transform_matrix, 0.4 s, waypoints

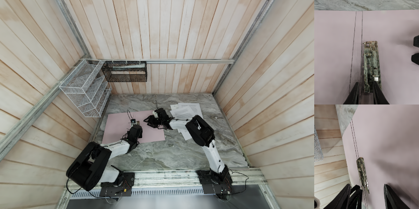R 387 141 33, 22 84 -49, -11 -48 -87, 53. L 323 224 29, 75 8 -65, 10 -99 -1, 22. Camera -50 62 802, 63 -1 -77, -2 -100 0
right matrix: 0.969 -0.112 0.221 0.387 -0.247 -0.476 0.844 0.141 0.011 -0.873 -0.488 0.033; gripper: 0.053
left matrix: 0.650 0.102 0.753 0.323 0.062 -0.995 0.081 0.224 0.757 -0.006 -0.653 0.029; gripper: 0.022

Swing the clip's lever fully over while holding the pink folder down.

right matrix: 0.969 -0.128 0.210 0.387 -0.246 -0.485 0.839 0.141 -0.006 -0.865 -0.502 0.029; gripper: 0.052
left matrix: 0.643 0.109 0.758 0.325 0.074 -0.994 0.080 0.224 0.763 0.005 -0.647 0.021; gripper: 0.021
